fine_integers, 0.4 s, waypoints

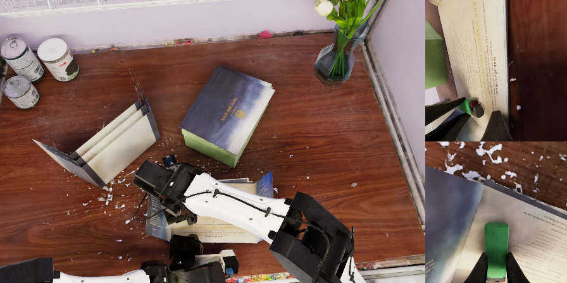R 237 74 31, 15 4 -99, 37 -93 2, 23. L 163 58 21, 69 -15 -71, -71 8 -70, 0. Camera 9 -6 874, 43 2 -90, 1 -100 -2
23707,7420,3076,-30637,-5899,-2435,2309,16285,5763,2138,-16721,19199,-8412,0

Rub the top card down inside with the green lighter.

23110,3738,2966,-31359,-5821,-1948,0,15037,7790,299,-16553,20048,-6886,0
